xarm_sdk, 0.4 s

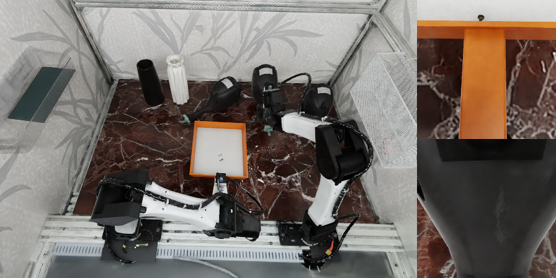R 495 -199 81, 75 -8 -66, 1 -99 12, 44. L 93 11 77, 61 2 -79, 0 -100 -2, 28. Camera -128 41 832, 53 1 -85, 3 -100 0
right.set_servo_cartesian([495.2, -198.7, 80.8, 169.4, -47.6, 8.3])
right.set_gripper_position(398)
left.set_servo_cartesian([92.5, 11.3, 77.4, -178.2, -37.4, -1.1])
left.set_gripper_position(254)

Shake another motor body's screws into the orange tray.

right.set_servo_cartesian([497.0, -193.9, 116.6, 168.3, -50.0, 11.1])
right.set_gripper_position(0)
left.set_servo_cartesian([91.2, 6.7, 82.4, -179.6, -37.6, 0.1])
left.set_gripper_position(0)
